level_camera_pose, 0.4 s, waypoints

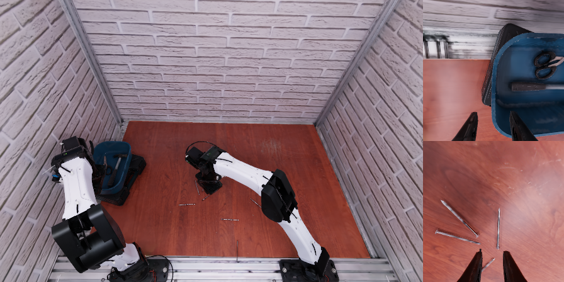R 7 829 401, -4 100 1, 63 3 -77, 22. L -409 721 354, -21 97 13, -2 -13 99, 36. Camera 887, 2 78 63, 100 -3 0
R502707350496600501563503423022 L398680339479597513498487599036

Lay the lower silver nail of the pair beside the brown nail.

R503712349501600498563498422022
